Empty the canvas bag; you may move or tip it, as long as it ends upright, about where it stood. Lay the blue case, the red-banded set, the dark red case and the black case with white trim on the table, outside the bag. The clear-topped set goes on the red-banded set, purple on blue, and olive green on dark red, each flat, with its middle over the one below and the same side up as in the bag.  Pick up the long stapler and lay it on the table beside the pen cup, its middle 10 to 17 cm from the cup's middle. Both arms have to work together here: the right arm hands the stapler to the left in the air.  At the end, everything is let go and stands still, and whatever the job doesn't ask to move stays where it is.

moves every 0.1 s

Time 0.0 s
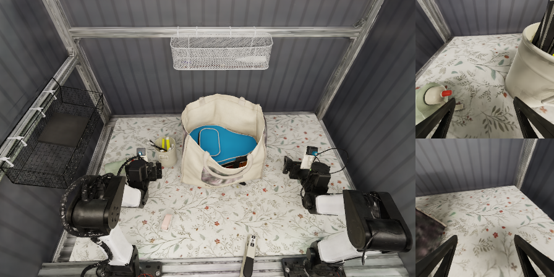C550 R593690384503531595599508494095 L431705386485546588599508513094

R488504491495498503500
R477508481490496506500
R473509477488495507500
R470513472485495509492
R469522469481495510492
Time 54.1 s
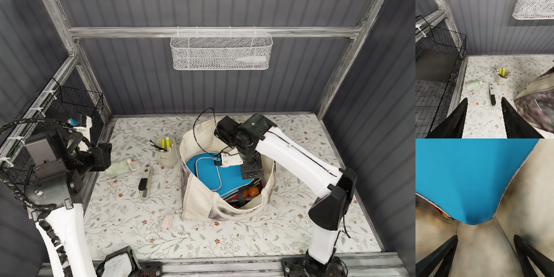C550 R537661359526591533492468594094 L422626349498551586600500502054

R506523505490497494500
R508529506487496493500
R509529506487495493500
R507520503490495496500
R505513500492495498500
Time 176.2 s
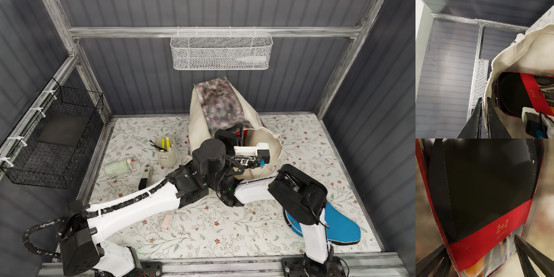C550 R514671389509501600600499491095 L524619363547499588513599494007

R518492481502506502500 L500503500500500503493
R519492482502506502500 L500503500500500503493
R520491482502506503500 L500503500500500503493
R516492487502505502500 L500503500500500503493
R516492489502505502500 L500503500500500503493
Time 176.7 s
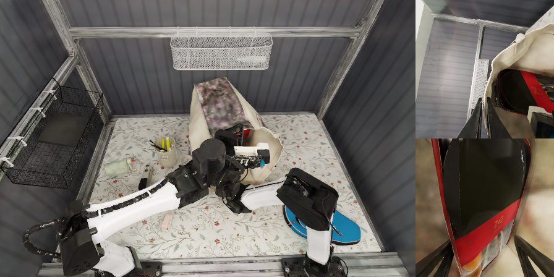C550 R518669384510501600600500490095 L525619363547499588513599494007

R516493491503505502500 L500503500500500503493
R517493490503505502500 L500503500500500503493
R515492492502506502500 L500503500500500503493
R514492494502506502500 L499503500
R515491494502506502500 L499503500
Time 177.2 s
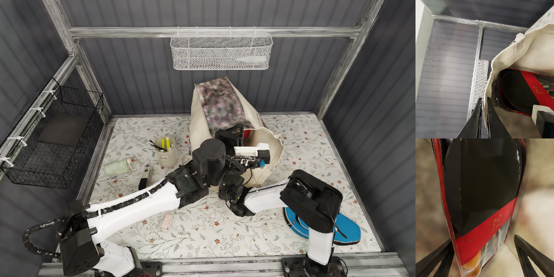C550 R520669381509500600600499491095 L525619363548499588513599494007

R517490492503506503500 L499503500
R516490494503506503500 L499502500
R516490495503506503500 L499502501
R515489496503507503500 L499502501
R515489497503507503500 L499502500
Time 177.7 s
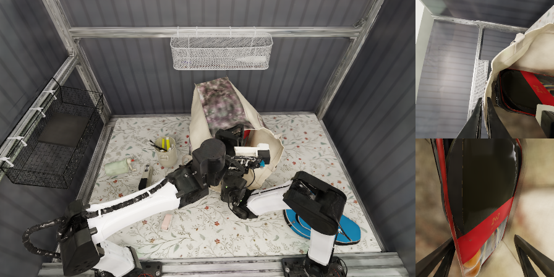C550 R521669379508500600600499492095 L525619363548499588512599494007

R514489498503507504500 L499502501
R513489499503507504500 L498502501
R513489499503507504500 L498502501
R513489499503507504500 L498502501
R513489499503507504500 L499502501
R513489499503507504500 L499502501
R513489499503507504500 L499502501
R513489499503507504500 L499502501
R513489499503507504500 L498502501
R513489499503507504500 L499502500
R513489499503507504500 L499502501
R513489499503507504500 L498502501
R507490499503504502500 L498502501
R501491498502502500500 L499502501
R495491498502499499500 L499502501
R490491498502497498500 L499502500
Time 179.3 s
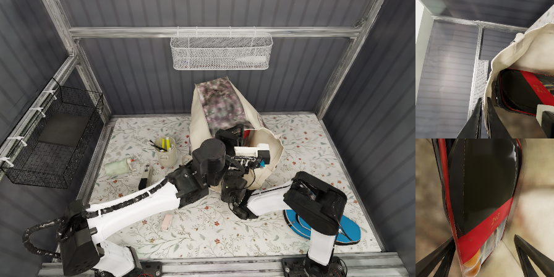C550 R522669379508500600600497492095 L525619363548499588512599494007

R484489498502495497500 L499502500
R479487498502493497500 L499502501
R480487498502493498500 L499502501
R477486498503491499500 L499502501
R476485498503490500500 L499501500
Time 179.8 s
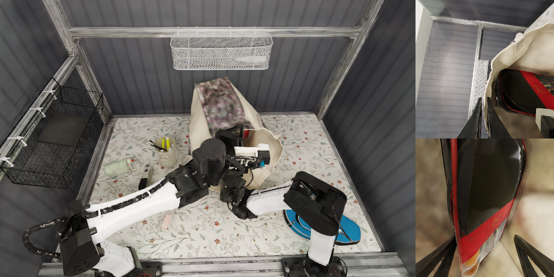C550 R520669379508501600599492493095 L525619363548500588511599494007

R473484498503489501500
R473484497504489501500
R472483497504488502500
R470482497504488503500
R470481497504487503500
